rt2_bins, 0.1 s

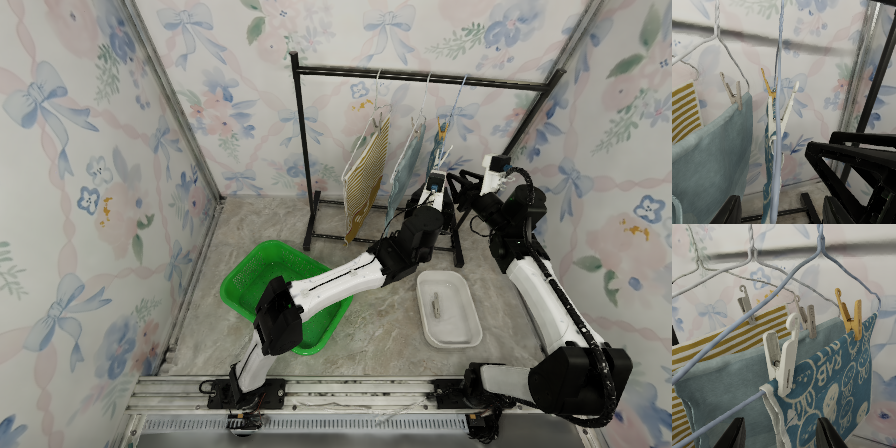R 432 -246 413, 91 41 3, 41 -91 -10, 39. L 370 -170 421, 92 -38 7, -38 -92 10, 43. Camera -119 76 893, 63 -1 -78, 0 -100 1

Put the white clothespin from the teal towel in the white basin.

0 129 128 128 128 128 129 150 130 128 128 128 128 127 134
